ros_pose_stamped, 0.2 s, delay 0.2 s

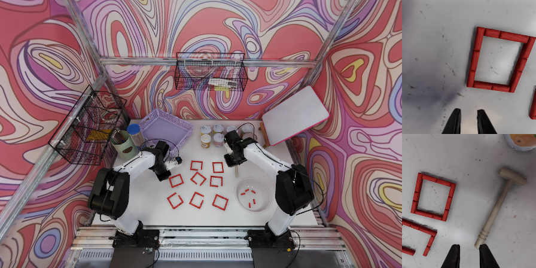R 345 -157 98, 24 2 -97, 33 -94 6, 18. L 286 206 49, 4 -10 -99, -83 -55 2, 18. Camera -101 17 896, 63 0 -78, 0 -100 1
right_pose: {position: {x: 0.3451, y: -0.1574, z: 0.0978}, orientation: {x: 0.978, y: 0.167, z: 0.121, w: 0.010}}
right_gripper: {position: 0.0182}
left_pose: {position: {x: 0.2855, y: 0.2063, z: 0.0489}, orientation: {x: 0.880, y: -0.471, z: 0.042, w: 0.032}}
left_gripper: {position: 0.0184}

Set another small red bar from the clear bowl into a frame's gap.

right_pose: {position: {x: 0.2976, y: -0.1976, z: 0.1225}, orientation: {x: 0.961, y: 0.250, z: 0.120, w: 0.009}}
right_gripper: {position: 0.0183}
left_pose: {position: {x: 0.2802, y: 0.2469, z: 0.0833}, orientation: {x: 0.920, y: -0.386, z: 0.062, w: 0.026}}
left_gripper: {position: 0.0190}
